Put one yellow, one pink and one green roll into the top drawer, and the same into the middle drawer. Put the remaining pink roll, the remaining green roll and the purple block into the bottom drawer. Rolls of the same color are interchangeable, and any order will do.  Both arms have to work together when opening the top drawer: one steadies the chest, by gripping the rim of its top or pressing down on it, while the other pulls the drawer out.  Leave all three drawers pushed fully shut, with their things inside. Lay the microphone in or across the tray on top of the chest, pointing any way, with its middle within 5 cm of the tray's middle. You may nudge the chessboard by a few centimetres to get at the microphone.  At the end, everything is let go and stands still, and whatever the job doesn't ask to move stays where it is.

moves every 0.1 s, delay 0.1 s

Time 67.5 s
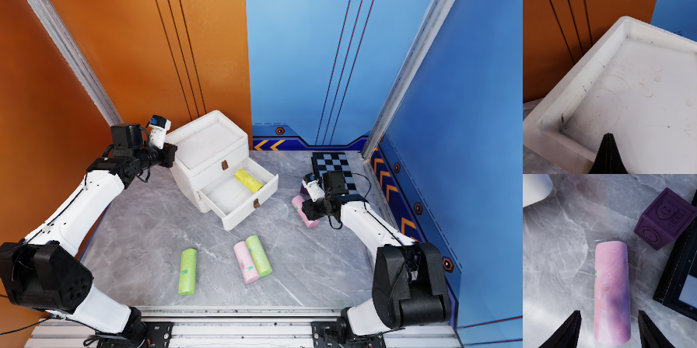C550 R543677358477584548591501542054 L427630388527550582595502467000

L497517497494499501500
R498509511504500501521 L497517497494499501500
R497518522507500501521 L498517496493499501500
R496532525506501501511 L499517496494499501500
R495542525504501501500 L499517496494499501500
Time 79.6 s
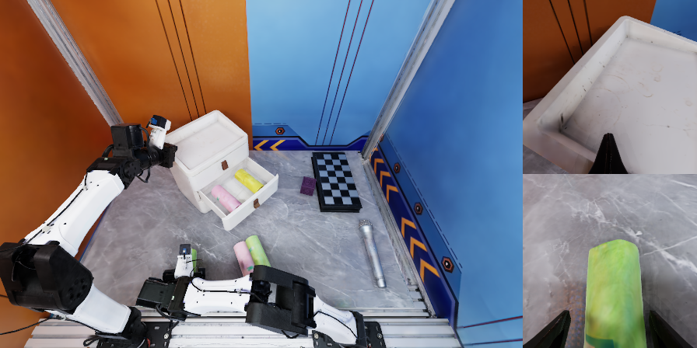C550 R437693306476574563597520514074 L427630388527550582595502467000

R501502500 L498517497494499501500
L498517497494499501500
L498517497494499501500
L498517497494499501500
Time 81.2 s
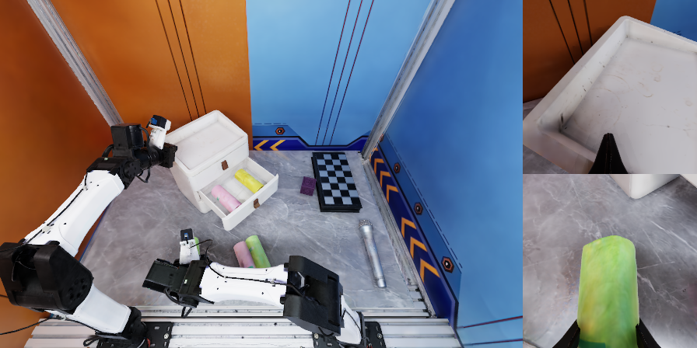C550 R447673311472576558595513529039 L427630388527550582595502467000

R528446545500470493490 L498517497494499501500
R524448543500468494490 L498517497494499501500
R520451550501468497490 L498517497494499501500
R516450557503469501490 L498517497494499501500
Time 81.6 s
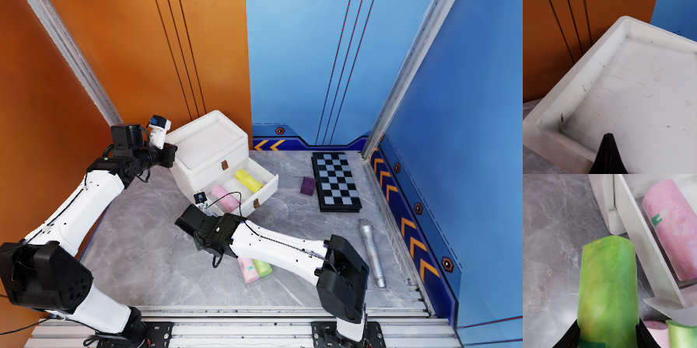C550 R459661331469580552588504547039 L427630388527550582595502467000

R513456556504471503490 L498517497494499501500
R517466562506478502490 L498517497494499501500
R511480554504481501490 L498517497494499501500
R500492540502481501490 L498517497494499501500
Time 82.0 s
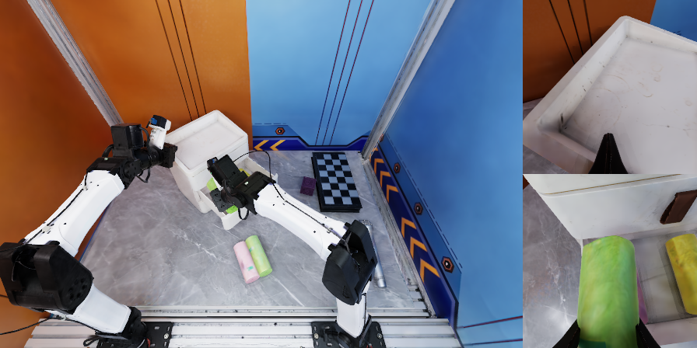C550 R469649355460578549579502562039 L427630388527550582595502467000

R493499527502483502490 L498517497494499501500
R489499522503486505490 L499517497494499501500
R488503514503490506490 L498517497494499501500
R487506513504493507490 L498517497494499501500
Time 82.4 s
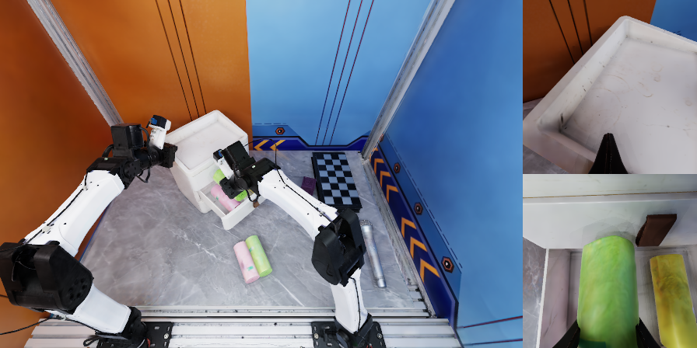C550 R472654365458580544572499570039 L427630388527550582595502467000

R486511507503495507490 L498517497494499501500
R485520501501495505490 L498517497494499501500
R490522502499495504490 L498517497494499501500
R493521504499495504490 L498517497494499501500
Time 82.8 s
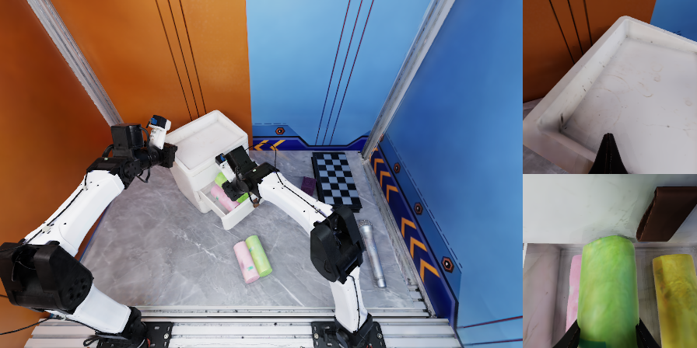C550 R472661367458580543570499571039 L427630388527550582595502467000

R499516508498495503490 L499517497494499501500
R505519509496495502490 L498517497494499501500
R508518509495497501490 L498517497494499501500
R509516509496499500490 L498517497494499501500
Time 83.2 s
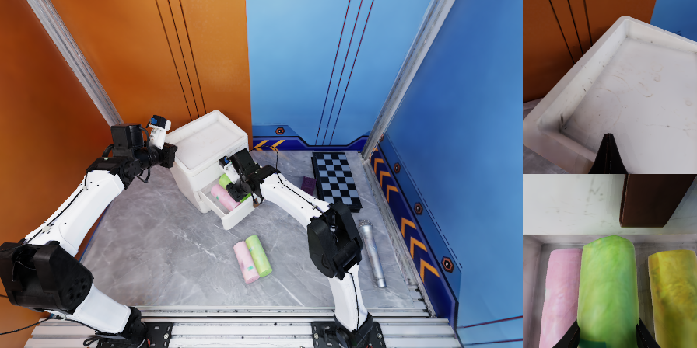C550 R475667371459580543570498571039 L427630388527550582595502467000

R502510503496499501490 L498517497494499501500
R496503499498498502490 L498517497494499501500
R493497497499497503490 L498517497494499501500
R492496497499497503490 L498517497494499501500
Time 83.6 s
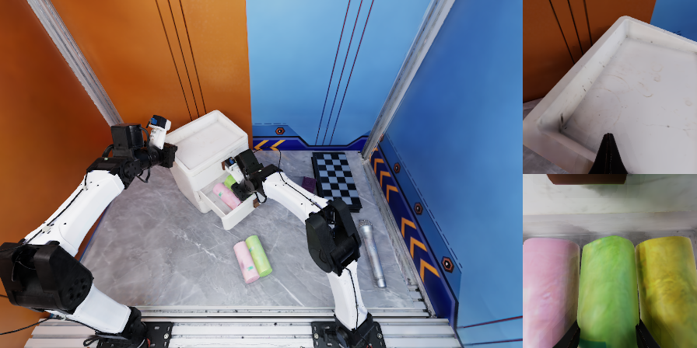C550 R478671373461582542571498570039 L427630388527550582595502467000

R492496497499497503490 L498516497494499501500
R492496497499497503490 L498517497494499501500
R493496497499497503490 L498517497494499501500
R493496498499498503490 L498517497494499501500
R495496499500498503490 L498517497494499501500
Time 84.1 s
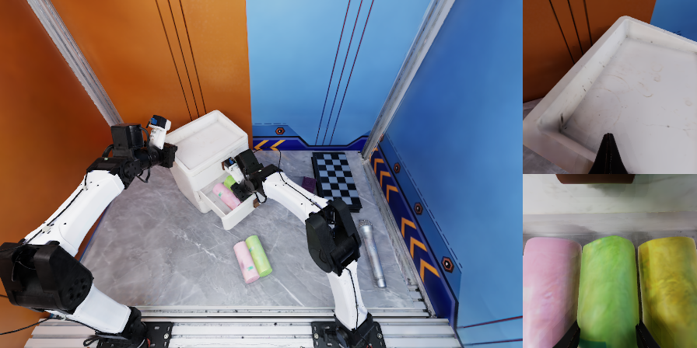C550 R478671373460582540571499571039 L427630388527550582595502467000

R496496500 L498517497494499501500
R497497501 L498517497494499501500
R498497502 L498517497494499501500
R499497503 L499517497494499501500
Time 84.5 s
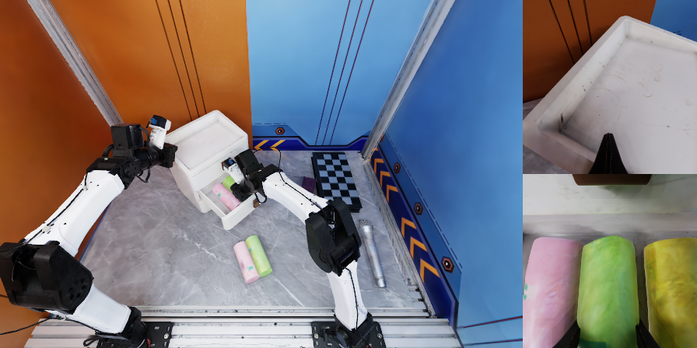C550 R477671372458582539570501572039 L427630388527550582595502467000

R499497503 L499517497494499501500
R499497502 L498517497494499501500
R499497502 L497517497494499501500
R499497502 L498517497494499501500
R499498501 L499517497494499501500
L499517497494499501500
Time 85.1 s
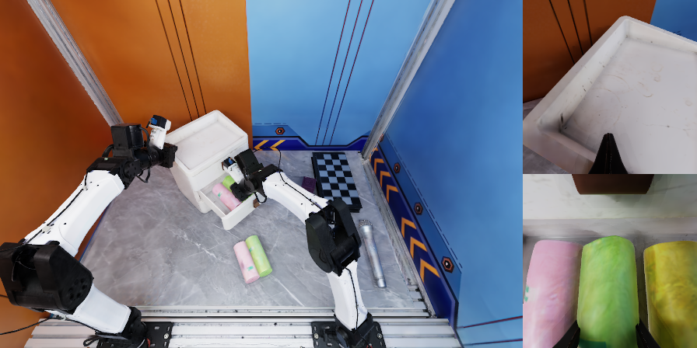C550 R477671372458582539570501572039 L427630388527550582595502467000

L498517497494499501500
R501499501500501500517 L497517497494499501500
R501499500500501499517 L497517497494499501500
R503486496497500498515 L498517497494499501500
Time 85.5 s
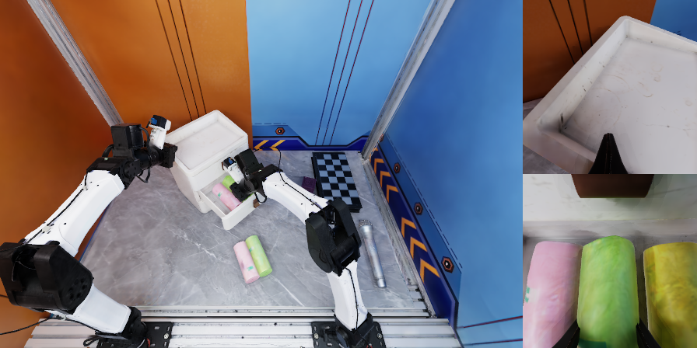C550 R476670373458581540570501572046 L427630388527550582595502467000

R506474491494500496500 L499517497494499501500
R507462489497499499500 L499517497494499501500
R508462486499498501500 L498517497494499501500
R519476474501497503500 L497517497494499501500
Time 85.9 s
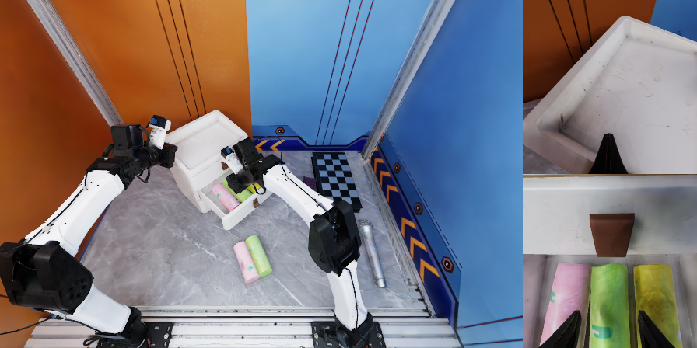C550 R475659374455579542569501572054 L427630388527550582595502467000

R528474467505497506500 L498517497494499501500
R540478457507498508500 L498517497494499501500
R544479457510498509500 L498517497494499501500
R543493460511499509500 L498517497494499501500
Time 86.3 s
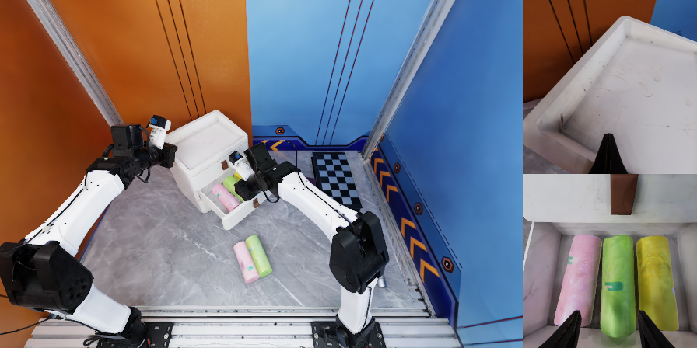C550 R485655362452577542568502574054 L427630388527550582595502467000

R539505463511499509500 L498517497494499501500
R527520476509500508500 L498517497494499501500
R517528488507501506500 L498517497494499501500
R500526506506502505500 L498516497494499501500
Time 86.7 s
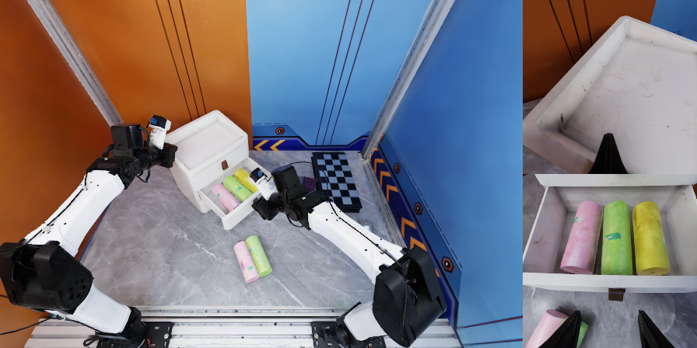C550 R498658350447570548568501573054 L427630388527550582595502467000

R490524517505503505500 L498517497494499501500
R475512534507504508500 L498517497494499501500
R464510543508504509500 L499517497494499501500
R457503549511504511500 L498517497494499501500
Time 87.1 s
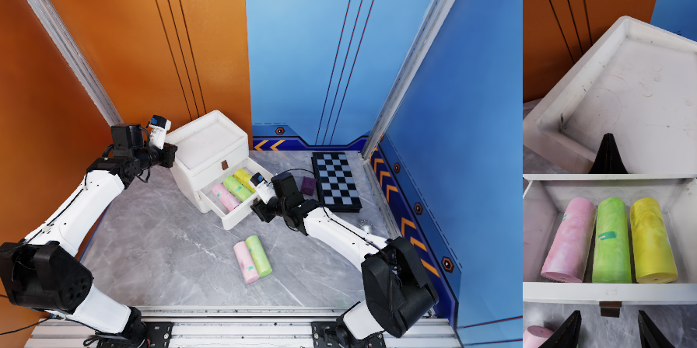C550 R495666356445565552569501572054 L427630388527550582595502467000

R451491553515504514500 L498516497494499501500
R452485551516503515500 L498517497494499501500
R456486548516503515500 L498517497494499501500
R462488542514504513500 L498517497494499501500
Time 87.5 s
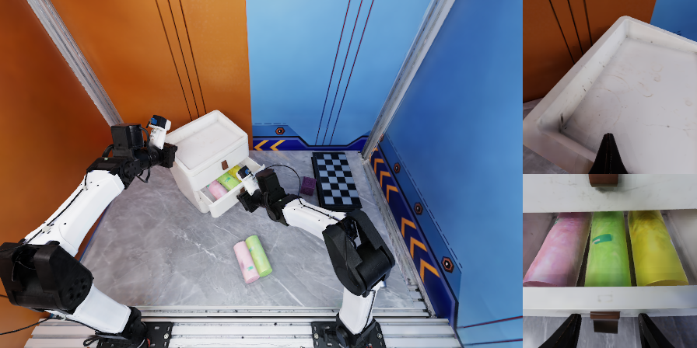C550 R480670371440555558570501572054 L427630388527550582595502467000

R467489538513504512500 L498517497494499501500
R472490531510503510500 L498517497494499501500
R477491527509503509500 L498517497494499501500
R481496518506501506500 L498517497494499501500
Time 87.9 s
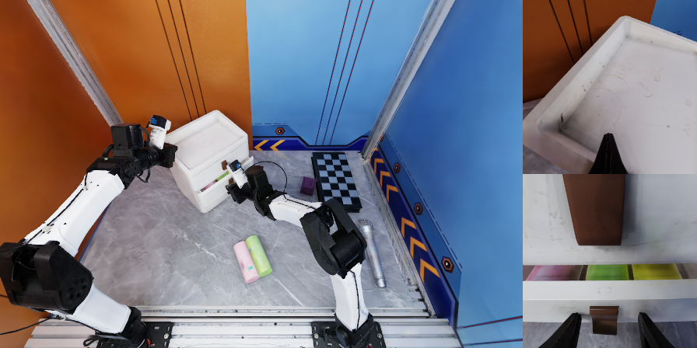C550 R470670381435543563570501571054 L427630388527550582595502467000

R483501511503499504500 L498517497494499501500
R489503505 L498517497494499501500
R493503501 L498517497494499501500
R495503500 L499517497494500501500
